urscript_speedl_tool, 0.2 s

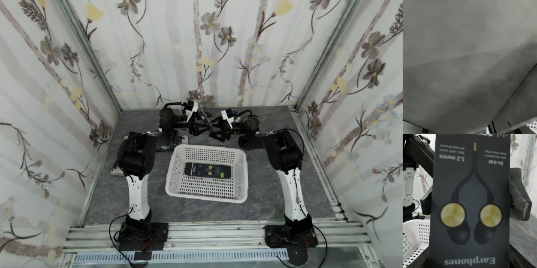R 32 689 563, -99 -10 -11, -12 8 99, 70. L 24 636 566, 100 -7 -4, -4 -3 -100, 72. Camera 883, -1 79 61, 100 2 0

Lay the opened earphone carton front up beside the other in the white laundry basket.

speedl(in_tool([-0.004, 0.005, -0.001, -0.03, 0.01, 0.01]), a=5) # right
rq_move(94) # right
speedl(in_tool([0.000, -0.002, 0.000, 0.00, 0.00, 0.00]), a=5) # left
rq_move(1) # left
